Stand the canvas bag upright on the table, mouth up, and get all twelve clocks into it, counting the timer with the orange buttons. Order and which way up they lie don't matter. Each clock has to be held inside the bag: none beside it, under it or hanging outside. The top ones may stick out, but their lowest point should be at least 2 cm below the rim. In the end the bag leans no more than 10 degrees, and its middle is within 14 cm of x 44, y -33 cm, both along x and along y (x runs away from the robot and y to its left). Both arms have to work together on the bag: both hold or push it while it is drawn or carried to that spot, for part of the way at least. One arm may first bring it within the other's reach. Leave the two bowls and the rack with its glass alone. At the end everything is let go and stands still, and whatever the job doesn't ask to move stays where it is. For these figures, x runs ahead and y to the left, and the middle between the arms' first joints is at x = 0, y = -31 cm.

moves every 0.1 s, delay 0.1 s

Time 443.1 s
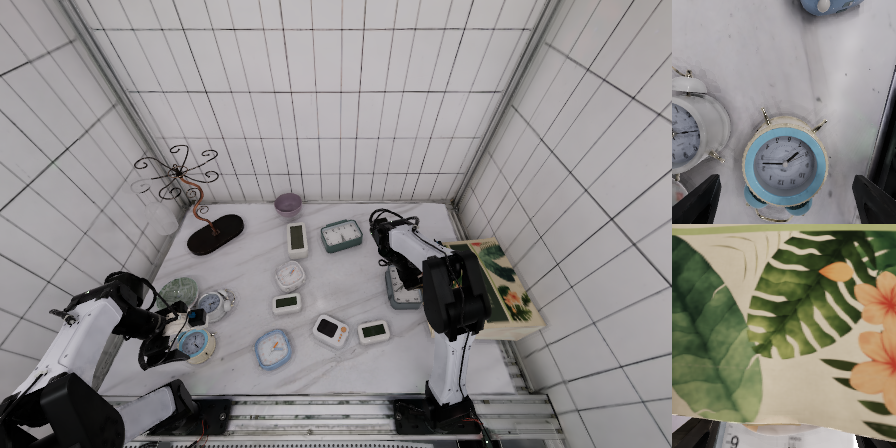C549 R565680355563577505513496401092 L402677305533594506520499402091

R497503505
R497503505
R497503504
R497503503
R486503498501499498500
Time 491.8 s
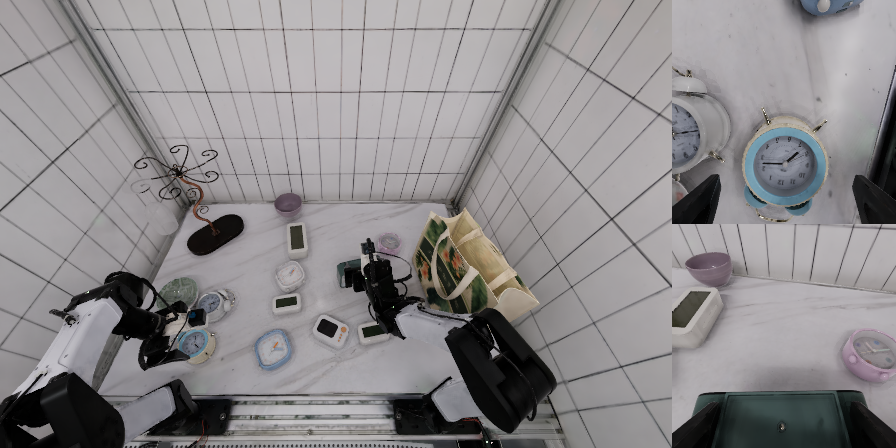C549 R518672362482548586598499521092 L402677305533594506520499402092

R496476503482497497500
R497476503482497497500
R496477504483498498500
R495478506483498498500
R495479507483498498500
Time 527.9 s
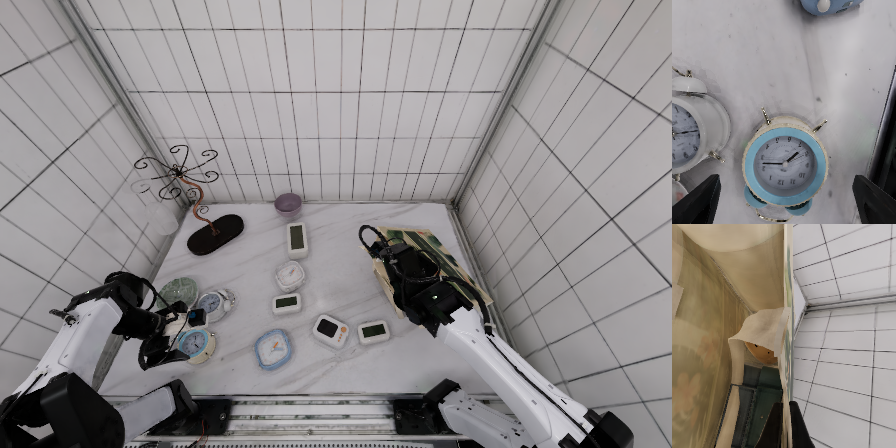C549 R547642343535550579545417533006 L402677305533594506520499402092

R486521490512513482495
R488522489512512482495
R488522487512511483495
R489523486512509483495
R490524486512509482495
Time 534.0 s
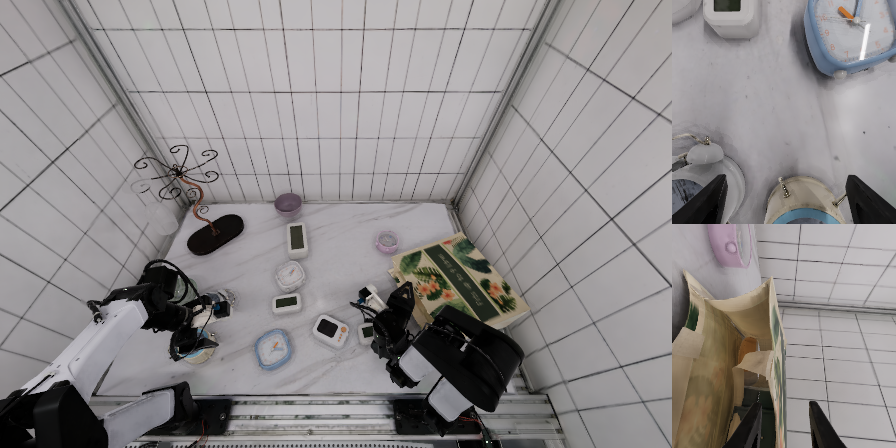C549 R550667339549504587497400507033 L419680314543590512519504402081

L541502535506496483500
L543502534505497482500
L543501534504498482500
L541500532503499482500
L531498526503499485500
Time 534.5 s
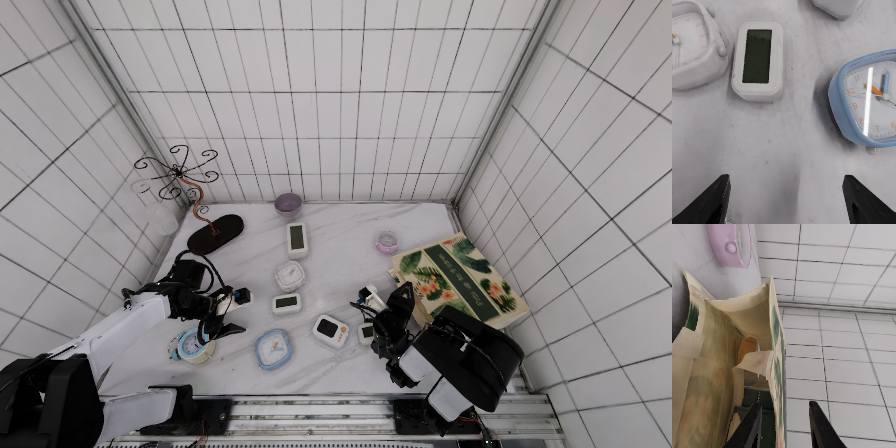C549 R550667339549504587497400507033 L435683324558580514521502402078

L527496524504500487500
L524494522504501488500
L524495520503502489500
L521494520503502490500
L519492519504502491500
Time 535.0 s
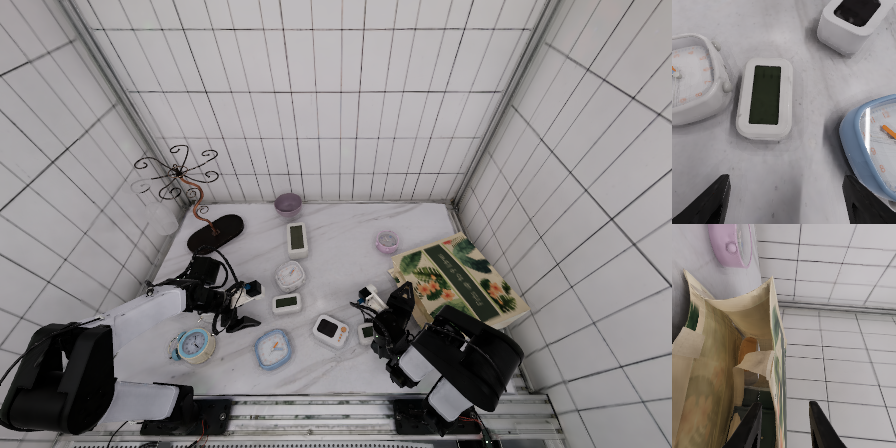C549 R550667339549504587497400507033 L443685328567573512520497402078

L516491518504502492500
L515492516503501492500
L514492514503501493500
L514493513503502493500
L513493513503502493500
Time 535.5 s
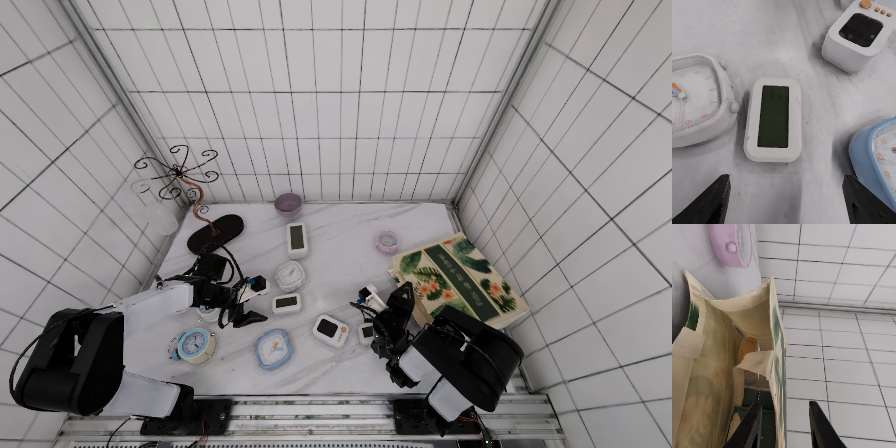C549 R550667339549505587497400507033 L447685331571570511519496402078

L511493512503501494500
L508493510503501495500
L507493508504501496500
L506493508503501497500
L506494508503501497500
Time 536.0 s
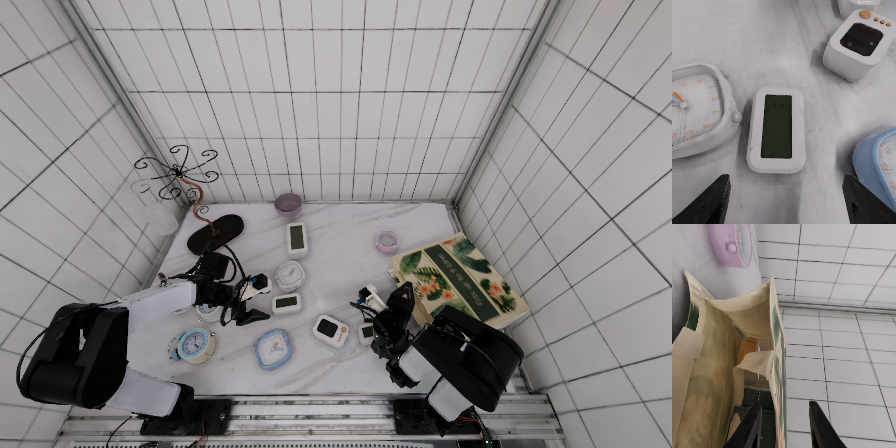C549 R550667339549504587497400507033 L448685332572568511519496402078

L506494507503501497500
L505495506503501497500
L503497504
L501498503
hold
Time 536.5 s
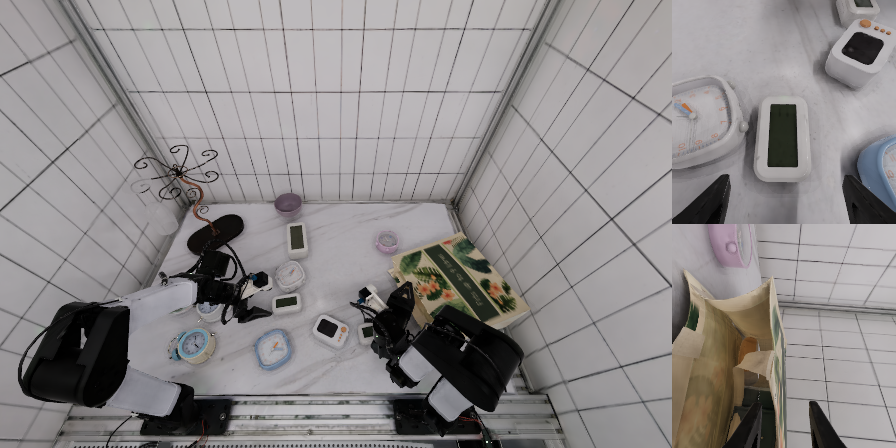C549 R550667339549504587497400507033 L449683334574566512518498402078

hold
hold
hold
R487501502501495506508 L505514501
R474503504501490511508 L511528502500502500500
R473503504501490512505 L512531501
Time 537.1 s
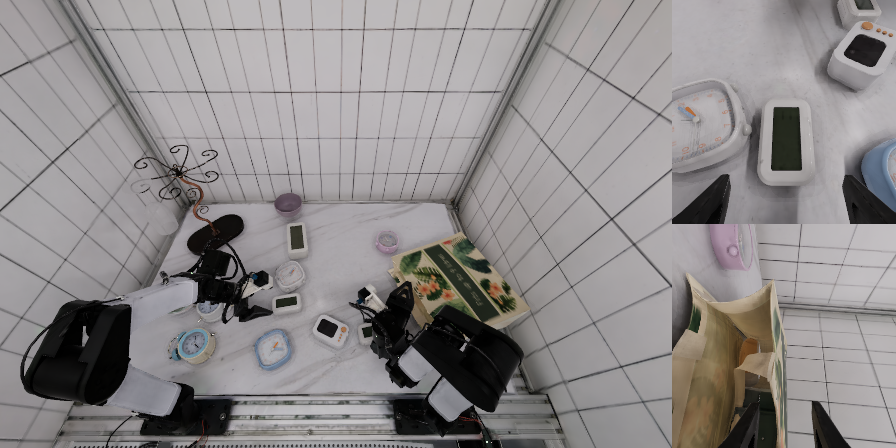C549 R547667339546505589499400507040 L451685336575565512516499401077

R468503505501488516509 L510532499
R464506506499487519509 L509527501
R457506507498485522512 L506519502
R454506507496484524508 L502512500
R455508506493485525512 L499506500501499502460
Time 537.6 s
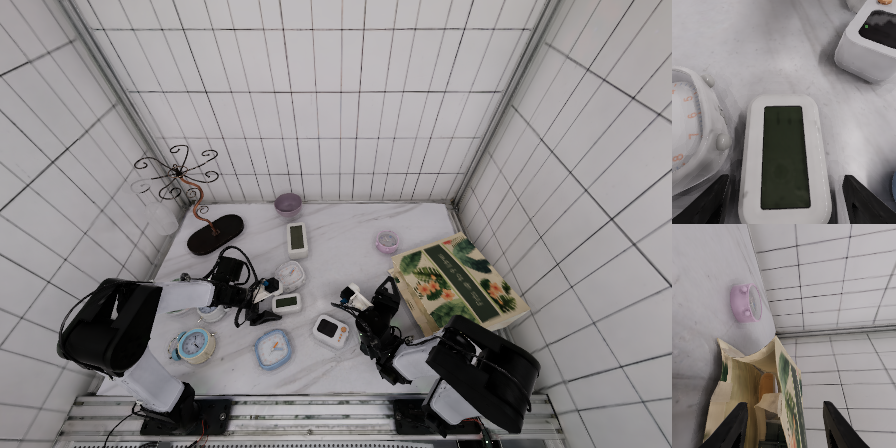C549 R534667342530511595518402506055 L455694335576564509514497401077

R455509505491485525508 L498505499500499502460
R455509504490487526512 L497505497499499502460
R455509503488488526508 L497505497499499502460
R457509503487489525512 L497490497499499502460
R459509502486490524508 L497475497499499502460
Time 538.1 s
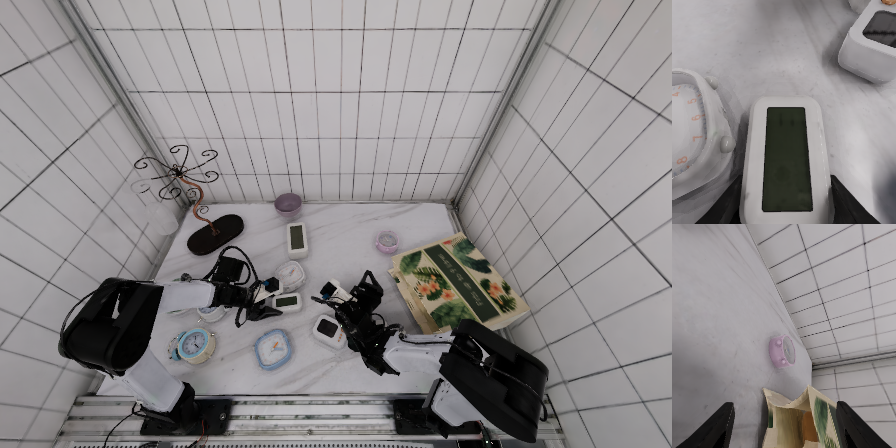C549 R514667345507526596547414520076 L455694336576564510515498401054

R470509500488493519500 L497473497
R471511499487494517508 L487465498501497502490
R471513500486495516508 L477465498501495502490
R471511500487495515500 L472468495500494503490
R471510500486496516505 L465470495500493503490
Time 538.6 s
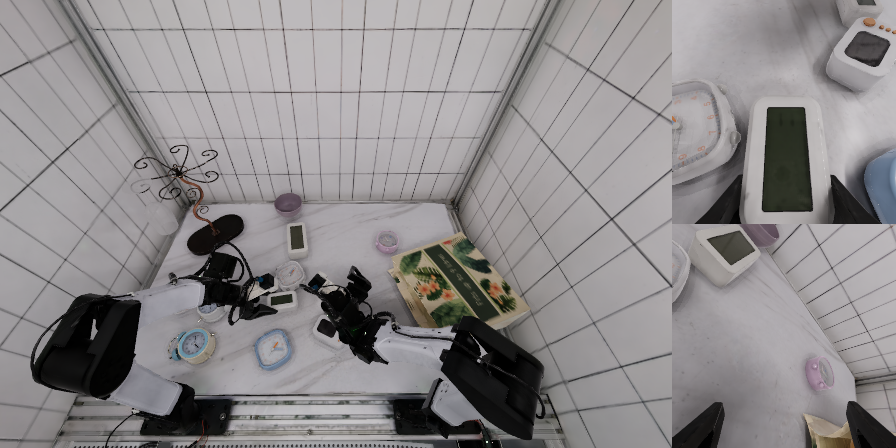C549 R503668347494536593561428532087 L451686334575566512518497402054

R472511499486496516505 L463473492500493504490
R471511500485497516500 L460475490499493504490
R471512499484497515500 L459474489500493504490
R471512499484498515500 L460474488500493504490
R472512499484498515500 L460474487500493504490
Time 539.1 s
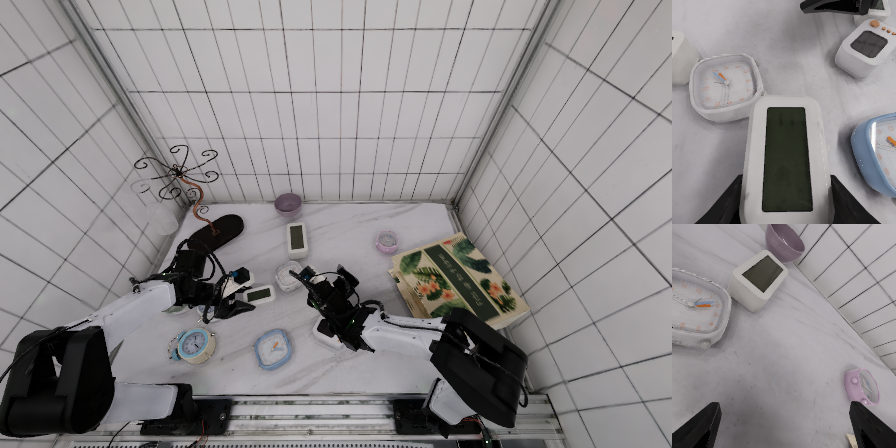C549 R492670349482547586571446544091 L436677333570568521531497405054

R473514499483499515500 L461474486499494504490
R473515499482500514500 L460474486499494504490
R473514499482500514500 L462475485499494504490
R483512499486501510500 L475481486499497503490
R482514498485501510500 L490487487
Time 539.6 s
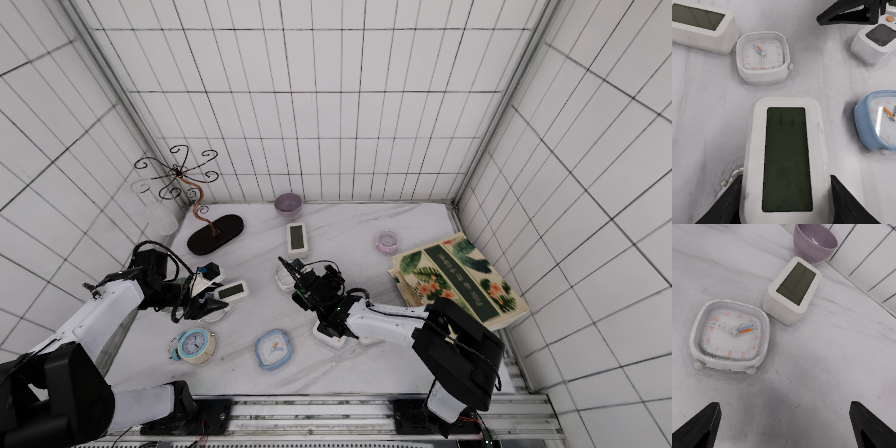C549 R481673350472557577578466553091 L419669331564571530544498410054

R481515499484502510500 L499492490
R478514501483502511500 L500493493
R486511499487502508500 L500492496
R490511498488502507500 L499492497
R492511499489503506500 L499493498
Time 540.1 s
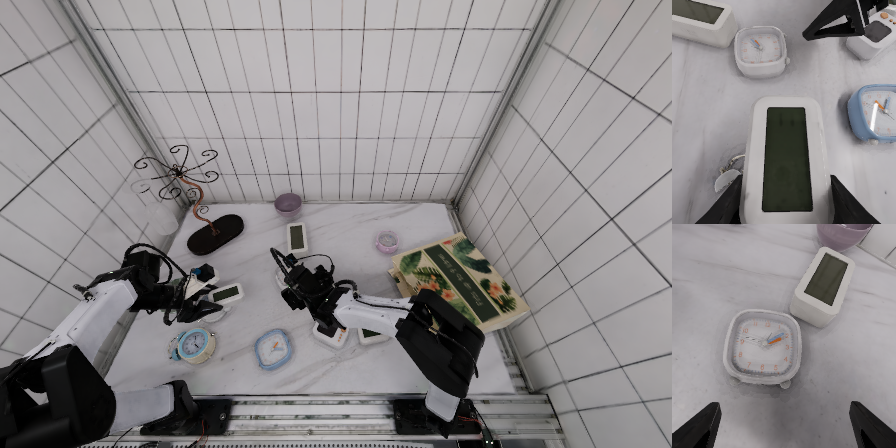C549 R473677350466564569581483556091 L418668329564572528543497410054

R490510501490502506500 L499495499
R492509502490502505500 L500498499
R494508501491502504500
R494507502492502504500
R495508501492502504500
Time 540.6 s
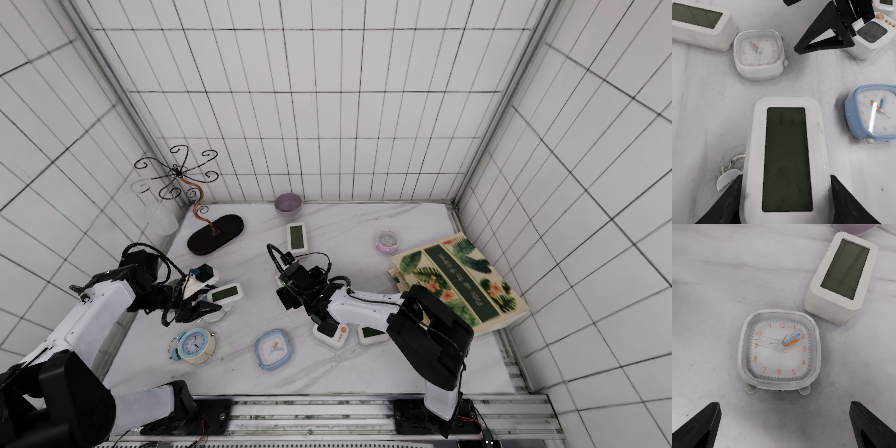C549 R468680350463568563583493556091 L418666328564572528542498409054

R495508501492502504500
R498506502493502503500
R500504502495502502500
R502503502496502501500
R503503502497502501500
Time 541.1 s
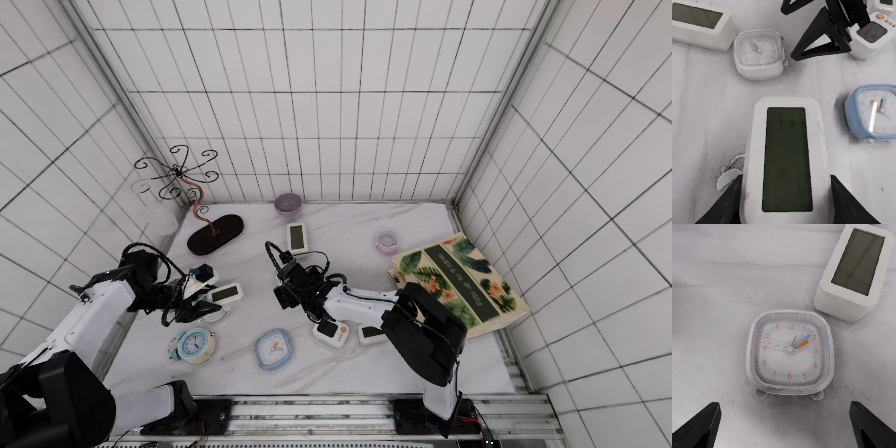C549 R466681350462570560583498555091 L418666328564572528542498409054

R503502502
R503502502
R502502501
R501502501
hold
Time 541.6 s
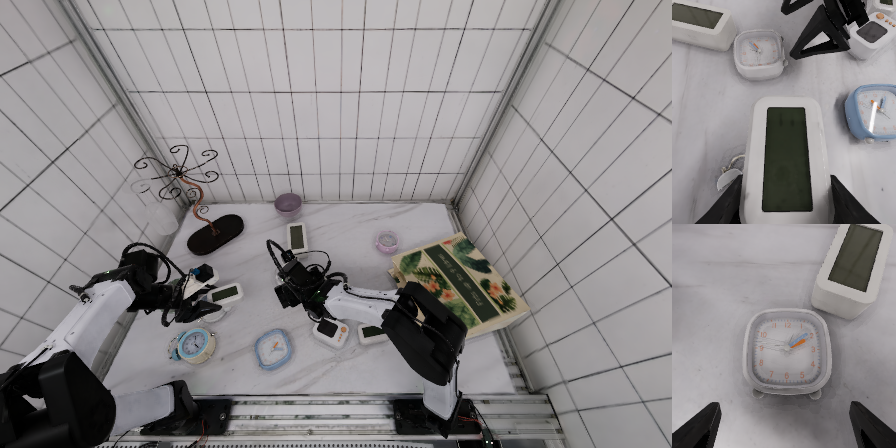C549 R467682350462571559584500554091 L418666328564572528542498409054

hold
hold
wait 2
R497510504
R495522508500502500500
R493531512500503500500
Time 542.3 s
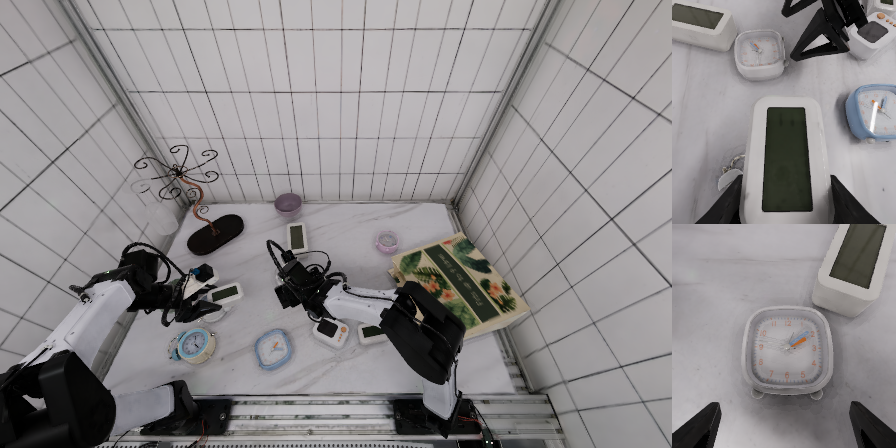C549 R466685351463572558584500554091 L418666328564572528542499409054

R492534514501504500500
R490523517503504502500
R488512520504504503500
R488501522505503503500
R490499521504502502500
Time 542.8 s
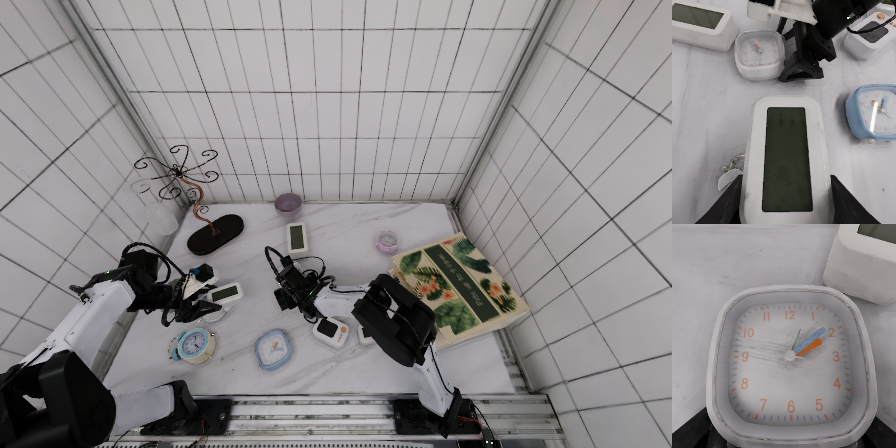C549 R463696355465574558586500551091 L418666328564572528542498409054

R495498514503502501500
R498498508
R500499503502500499495
R501500502501500499495
R501500502501500499492
